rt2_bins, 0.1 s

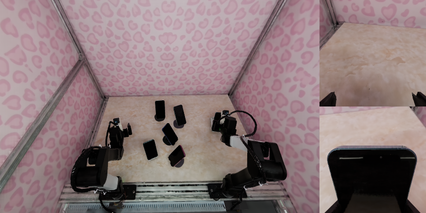R 405 -358 80, 83 -13 -54, -17 -99 -1, 72. L 381 329 96, 93 12 -34, 13 -99 3, 91. Camera -113 57 885, 64 1 -77, -1 -100 -2

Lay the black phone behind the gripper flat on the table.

0 130 128 135 128 130 128 85 128 128 128 128 128 128 0
